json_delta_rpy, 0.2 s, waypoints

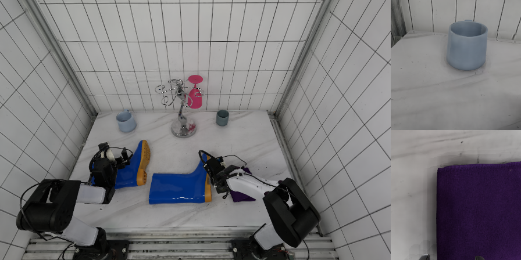R 259 -215 43, 38 -29 -88, 14 -92 36, 30. L 386 323 116, 95 19 -23, 20 -98 4, 93. Camera -122 -60 882, 64 0 -77, -1 -100 0

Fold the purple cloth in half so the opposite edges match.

{"right": {"position": {"x": -7.5, "y": -4.0, "z": -7.2}, "rotation": {"roll": -0.9, "pitch": 0.3, "yaw": 0.0}}}
